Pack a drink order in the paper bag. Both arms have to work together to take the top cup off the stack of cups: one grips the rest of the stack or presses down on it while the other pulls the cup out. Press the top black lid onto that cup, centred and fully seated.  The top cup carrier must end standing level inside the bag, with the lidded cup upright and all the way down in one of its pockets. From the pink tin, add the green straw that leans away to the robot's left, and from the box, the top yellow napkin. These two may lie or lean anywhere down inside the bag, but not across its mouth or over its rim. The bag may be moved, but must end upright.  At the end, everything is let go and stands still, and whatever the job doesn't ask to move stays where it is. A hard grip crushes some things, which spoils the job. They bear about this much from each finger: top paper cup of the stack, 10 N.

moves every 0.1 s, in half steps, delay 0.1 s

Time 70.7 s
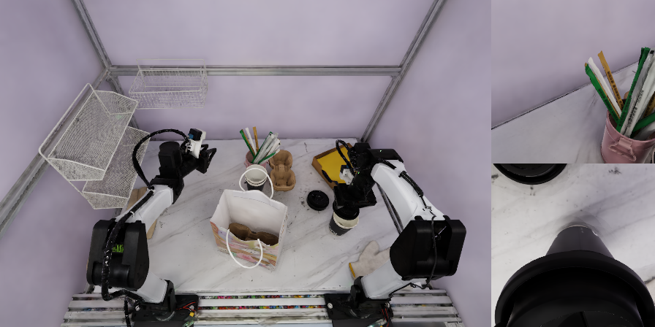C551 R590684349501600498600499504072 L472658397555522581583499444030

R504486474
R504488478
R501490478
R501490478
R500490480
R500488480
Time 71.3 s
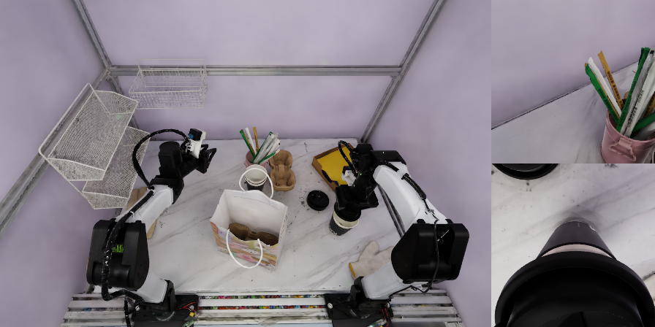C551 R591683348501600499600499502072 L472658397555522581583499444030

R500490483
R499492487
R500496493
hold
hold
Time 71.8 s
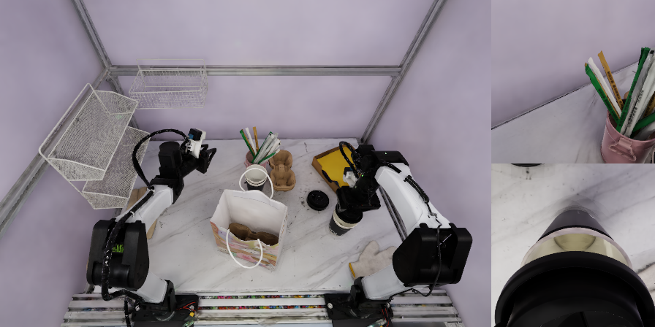C551 R591682345501600497600499502072 L472658397555522581583499444030

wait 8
R500508503
R500516503
R502522501
R500526500
R502524501
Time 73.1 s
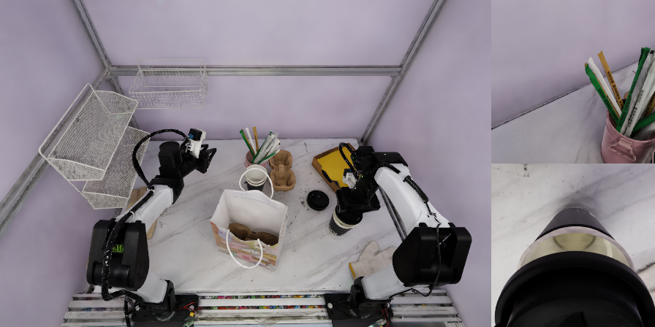C551 R591684345501600496600499502072 L472658397555522581583499444030

R500522503
R500518503
R499512504
R499508504
R500506503
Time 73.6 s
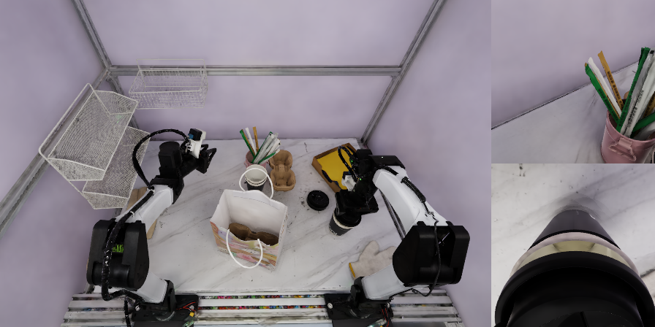C551 R591687345501600496600499501072 L472658397555522581583499444030

R500506500
R500506500
R500504500
hold
hold
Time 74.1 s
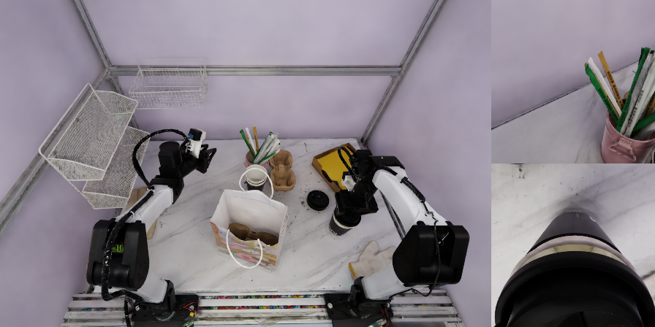C551 R591687345501600496600499501072 L472658397555522581583499444030

R500504500
R500508500
R500510500
R500512500
R499512502
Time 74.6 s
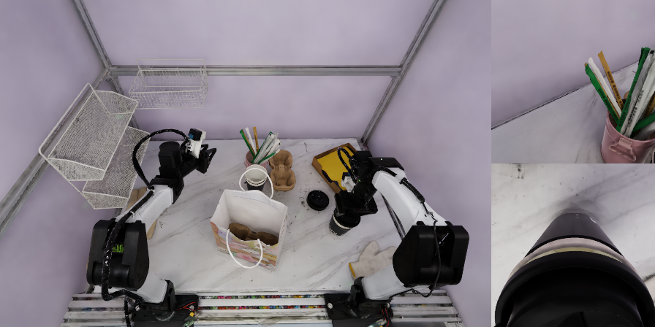C551 R591688345501600496600499501072 L472658397555522581583499444030

R500510503
R500512503
R500514503
R500516500
R500518500
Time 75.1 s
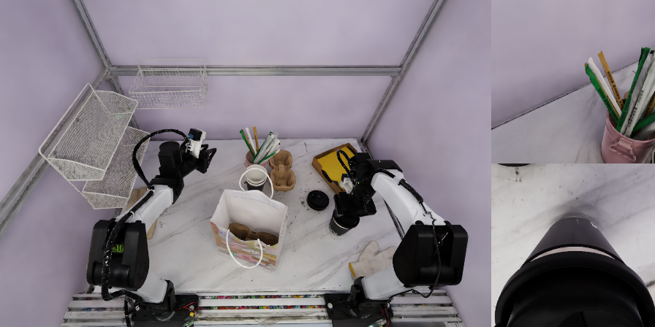C551 R591691345501600497600499501072 L472658397555522581583499444030

R501522498
R500520500
R499518502
R500516503
R499516504
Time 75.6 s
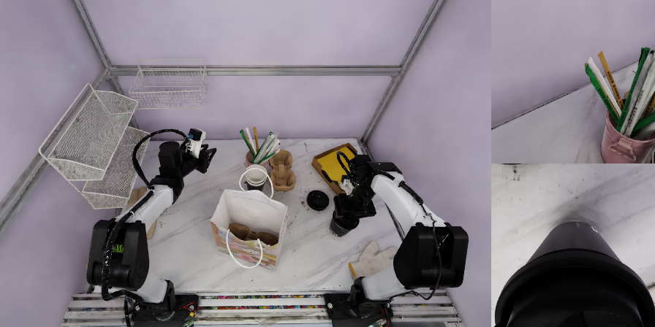C551 R591692344501600498600499501072 L472658397555522581583499444030

R499516504
R499516504
R499516504
R500516503
R500516503
R499516504
R500516503
R499516504
R499516504
R499516504
R499516504
R499516504
R499484504
R499454504500498500500
R492416504510492503500
R486382499522484504500
R477364491531478505500
R473356483537472507500
R465358480537468510500
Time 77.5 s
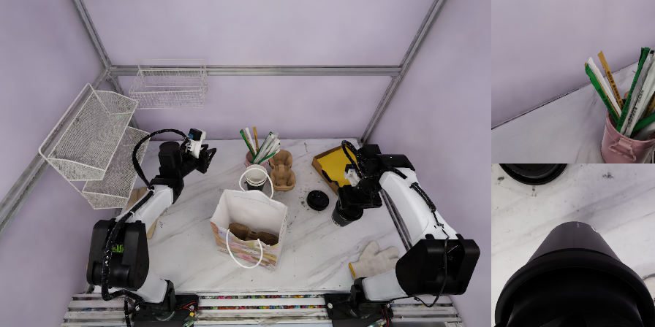C551 R591677347500599511600499507072 L472658397555522581583499444030

R460366481536464511500
R452378481533460512500
R444386479532458513500
R436394476531454515500
R432398475530452517500
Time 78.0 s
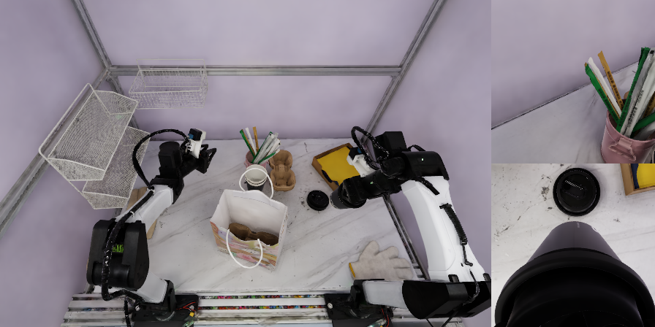C551 R584654346490594533596500527072 L472658397555522581583499444030

R425406473529450518500
R422410471526448519500
R418418470523446519500
R416420469522446521500
R413424470519446521500
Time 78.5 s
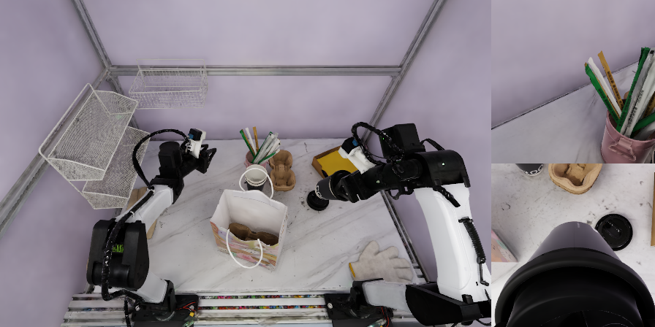C551 R574641343474587542586501552072 L472658397555522581583499444030

R415428471519444521500
R412432468518444520500
R408432463518444520500
R406440452516448519500
R408446446513454517500
